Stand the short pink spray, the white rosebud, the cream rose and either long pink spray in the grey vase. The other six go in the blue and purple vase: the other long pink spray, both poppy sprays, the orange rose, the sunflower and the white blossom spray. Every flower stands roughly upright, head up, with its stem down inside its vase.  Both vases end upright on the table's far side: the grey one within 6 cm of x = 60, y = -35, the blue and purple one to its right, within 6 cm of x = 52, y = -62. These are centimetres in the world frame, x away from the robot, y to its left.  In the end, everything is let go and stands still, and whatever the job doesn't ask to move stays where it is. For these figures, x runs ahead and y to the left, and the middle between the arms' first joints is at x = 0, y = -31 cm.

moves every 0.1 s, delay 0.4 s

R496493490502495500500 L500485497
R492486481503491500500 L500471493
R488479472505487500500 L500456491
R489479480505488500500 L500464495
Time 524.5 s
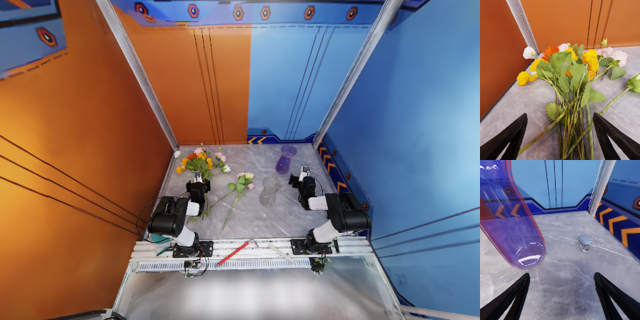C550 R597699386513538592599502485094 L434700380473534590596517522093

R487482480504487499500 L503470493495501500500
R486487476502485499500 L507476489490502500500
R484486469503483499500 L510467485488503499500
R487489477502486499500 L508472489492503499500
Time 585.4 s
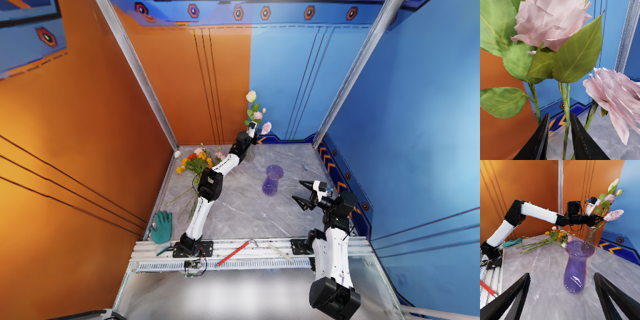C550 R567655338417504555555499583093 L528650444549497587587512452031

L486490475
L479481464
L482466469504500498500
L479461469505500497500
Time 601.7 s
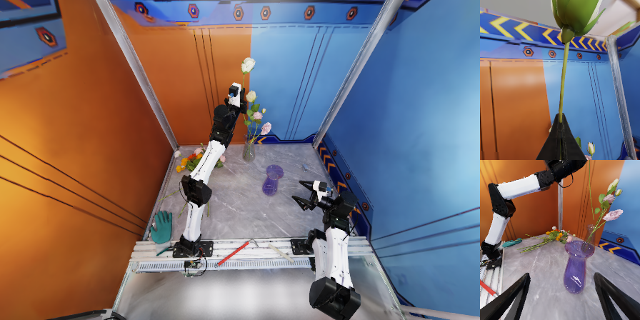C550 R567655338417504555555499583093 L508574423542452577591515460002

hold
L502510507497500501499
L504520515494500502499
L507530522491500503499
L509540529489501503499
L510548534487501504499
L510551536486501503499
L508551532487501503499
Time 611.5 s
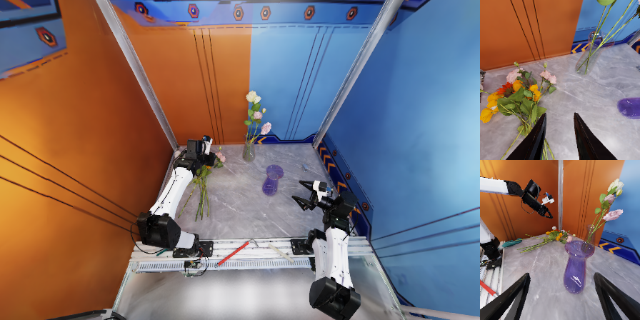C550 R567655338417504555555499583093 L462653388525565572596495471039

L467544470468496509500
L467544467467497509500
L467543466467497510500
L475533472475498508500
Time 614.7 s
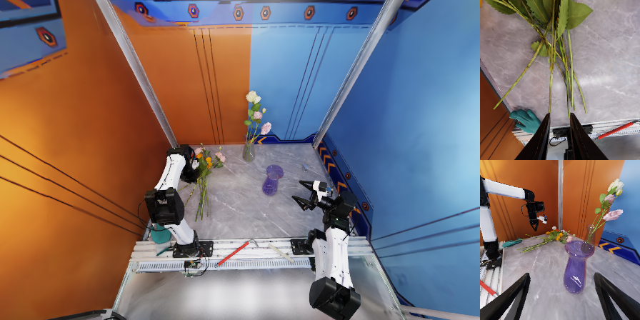C550 R567655338417504555555499583093 L434681362501600501599499486029

L491529528514503497500
L493536528513503497500
L497536529513504497500
L500537528512504497500
L501529522509503498500
L502526518506502498500
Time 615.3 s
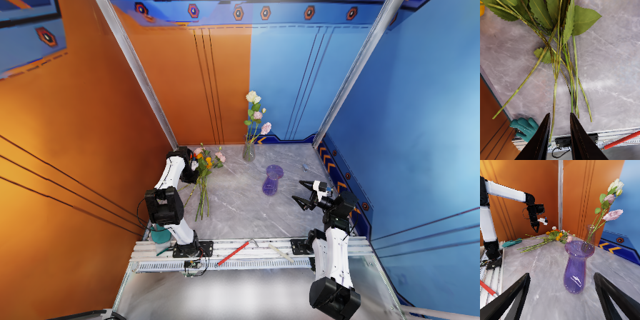C550 R567655338417504555555499583093 L432687366501600506599500485029

L503523514505501498500
L504524510503500498500
L504524506
L504520505
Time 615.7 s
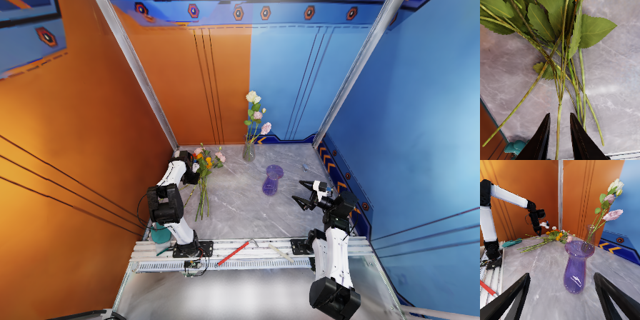C550 R567655338417504555555499583093 L430697371503599514598500482029

L505517504
L505516503
L505516502
L505516501
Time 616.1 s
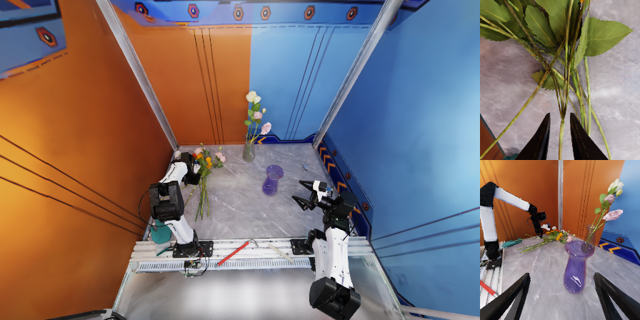C550 R567655338417504555555499583093 L430702374502599516598501482029

L506516500
L506512500
L506510499
L505508499
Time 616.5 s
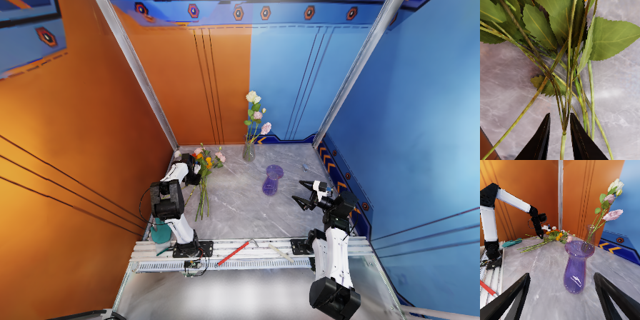C550 R567655338417504555555499583093 L430705375502598517598501482029

L505508498
L506508497
L506508497
L505506497
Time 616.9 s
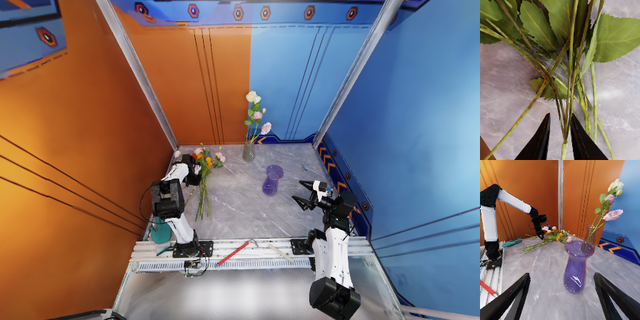C550 R567655338417504555555499583093 L430707376502598518598501482029

L503503499
L502501501
hold
hold
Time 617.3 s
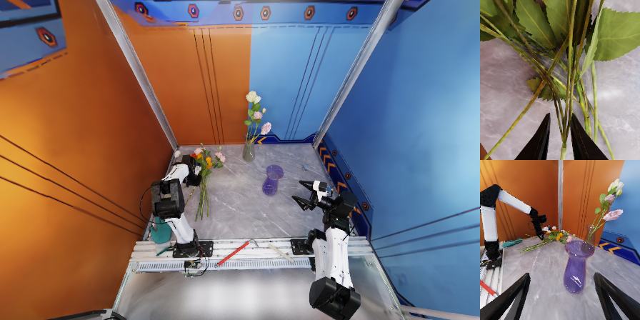C550 R567655338417504555555499583093 L430708375503598517598500482029

hold
L500500499500501500472
L500500499500501500472
L500500499500501500489
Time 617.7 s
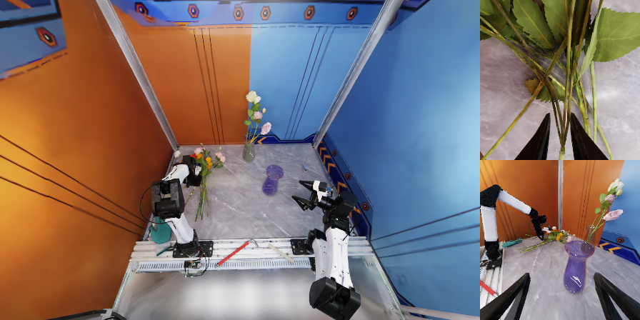C550 R567655338417504555555499583093 L431709375504598518598499482029

L500500499500501500489
L500500499500500500489
hold
hold
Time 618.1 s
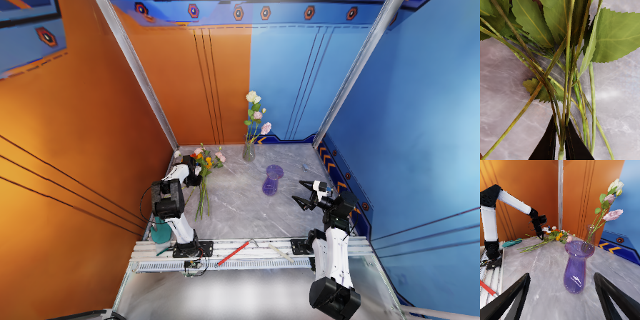C550 R567655338417504555555499583093 L431709375504598518598499483012

hold
hold
L506493497497496500490
L513486496494491501490
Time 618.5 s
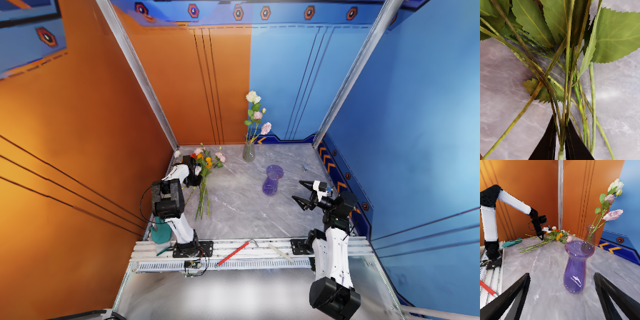C550 R567655338417504555555499583093 L431709376504598518598499483012

L522484496494484501490
L527485498495478501490
L528490499497474501490
L527491500498471501490
L526491502500469502490
L525492503500468502490
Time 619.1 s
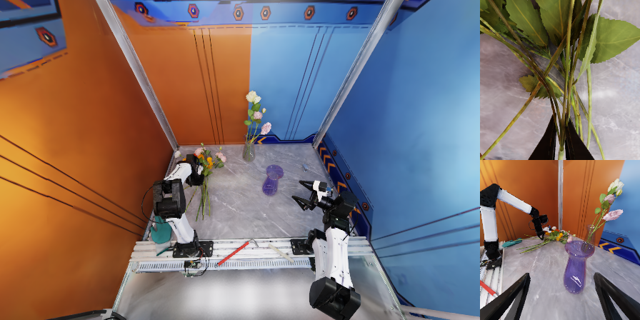C550 R567655338417504555555499583093 L436707374503599514599498489012

L519491502501470502490
L513489500501471503490
L499487496502478504490
L488485494503485504490
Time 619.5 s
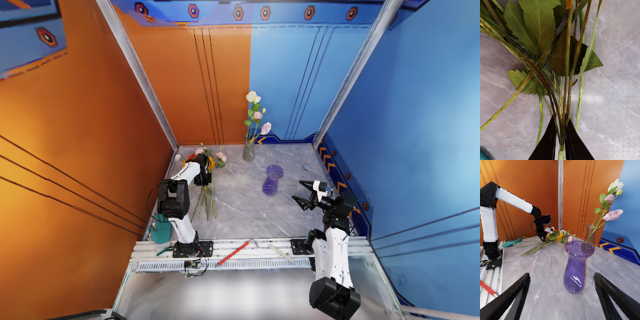C550 R567655338417504555555499583093 L448706373501599511599497511012

L481480492504490504490
L479475489505493504490
L482467488506495505490
L487462489506496505490
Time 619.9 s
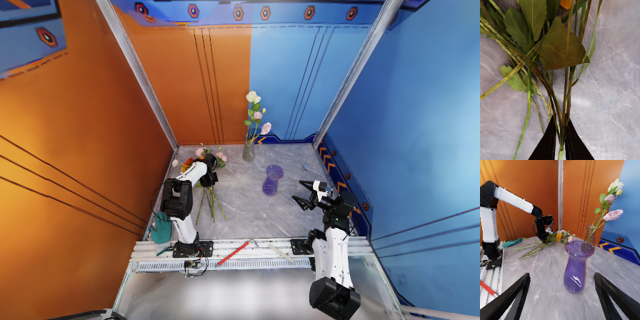C550 R567655338417504555555499583093 L455705372499600510595498531012

L491459491507497505490
L493457491507497506490
L495455493507497506490
L497451495508498506490
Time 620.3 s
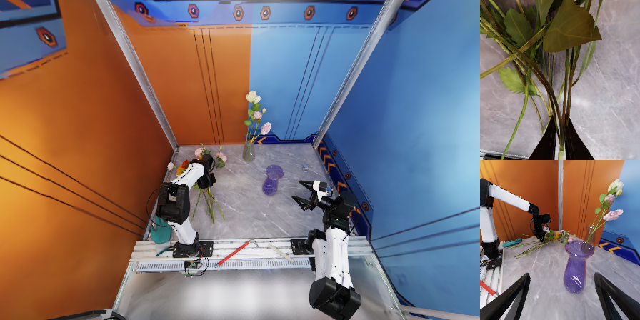C550 R567655338417504555555499583093 L452701367498600509593498536012

L495459500509498505490
L493469504509497505490
L491477506508497505490
L492481509508497505490
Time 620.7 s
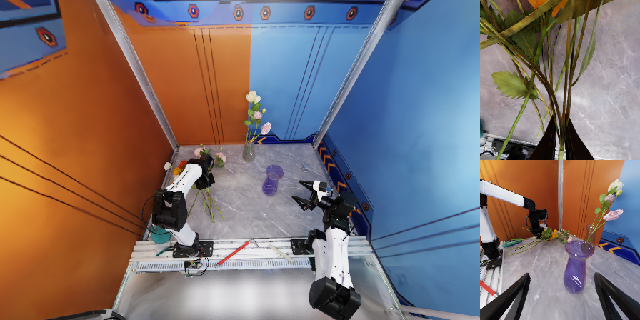C550 R567655338417504555555499583093 L452693362497600509593499536012

L492481511509498505490
L493481512509498504490
L494482511508498503490
L496486508506499502490
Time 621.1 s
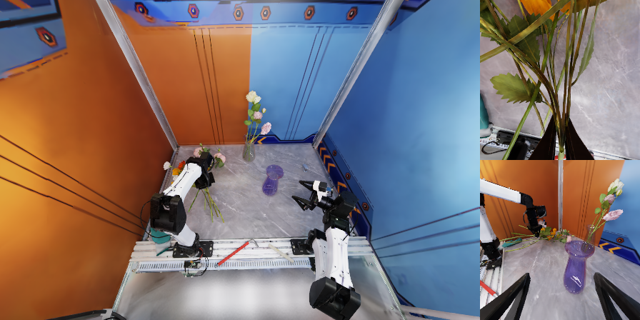C550 R567655338417504555555499583093 L453689360497600509593500537012

L497493504503499501490
L498500501
L500502500
L501502500
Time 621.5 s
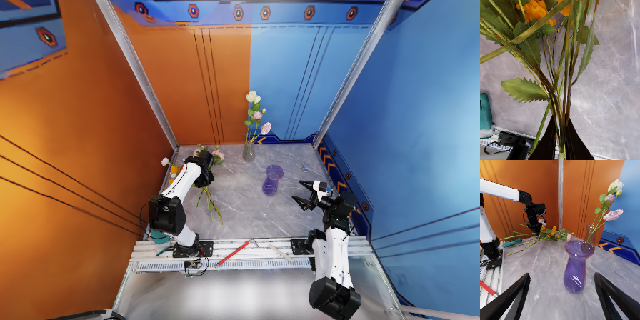C550 R567655338417504555555499583093 L452685362494599515593500538012

L501502500
L502502500
L502502500
L502502500
